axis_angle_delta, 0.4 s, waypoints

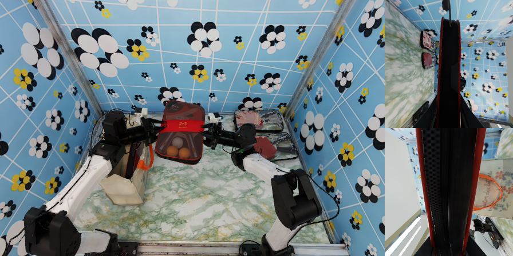R 358 -18 325, 12 98 16, 0 16 -99, 26. L 367 94 342, 47 -87 -16, 0 -18 98, 26. Camera -101 -17 914, 63 1 -78, 2 -100 -1

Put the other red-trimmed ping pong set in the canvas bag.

right position: 0.0 0.1 -0.2; rotation: -0.45 0.47 -0.76 0.2; gripper: 0.0
left position: 0.4 0.2 0.2; rotation: -0.45 -0.60 0.66 0.9; gripper: 0.0
